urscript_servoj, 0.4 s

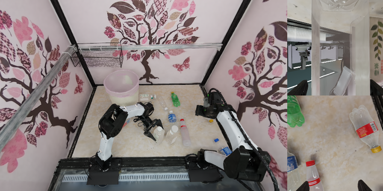R joints -8 65 56 -52 1 7, 276 -346 180, 47 -7 -88, -25 -97 -5, 66. L joints -42 116 77 -57 65 -83, 156 -42 115, -63 -64 -43, 71 -70 0, 82. Camera -153 53 868, 66 0 -75, -2 -100 -1
servoj([-0.1361, 1.1419, 0.9754, -0.9059, 0.0093, 0.1275]) # right
rq_move(68) # right
servoj([-0.7366, 2.0226, 1.3376, -0.9939, 1.1377, -1.4490]) # left
rq_move(21) # left

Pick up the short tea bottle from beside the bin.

servoj([0.0418, 1.3543, 1.1598, -0.9195, 0.0316, 0.5579]) # right
rq_move(66) # right
servoj([-0.6571, 2.0426, 1.4508, -1.2734, 1.1089, -1.2311]) # left
rq_move(19) # left
